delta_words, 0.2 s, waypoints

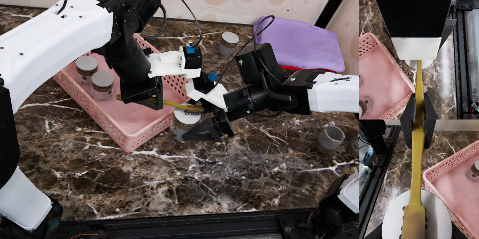R 124 565 467, -82 56 -13, -15 0 99, 55. L 51 497 456, 51 85 8, 15 0 -99, 10. Camera 703, 15 76 64, 98 -19 0

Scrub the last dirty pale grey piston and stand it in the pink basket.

R left 2 near 4 tipaway 0 close 41 L left 3 down 10 near 3 tipnear 2 ccw 1 close 10
